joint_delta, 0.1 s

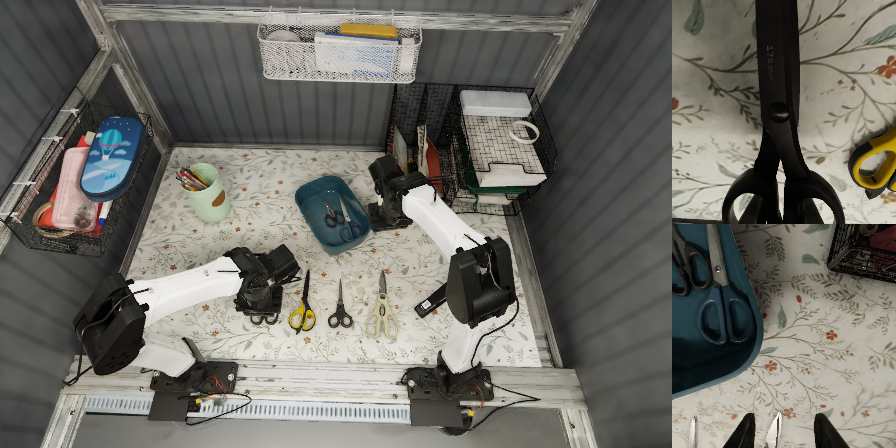R joints 23 104 87 -57 4 13, 371 -153 130, 27 5 -96, 18 -98 0, 36. L joints -48 82 50 -58 -4 -48, 154 148 58, 3 3 -100, -1 -100 -3, 19. Camera -154 -40 963, 53 2 -85, 3 -100 0

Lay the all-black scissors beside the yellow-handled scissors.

R548656695456492458494 L503549463579490505494
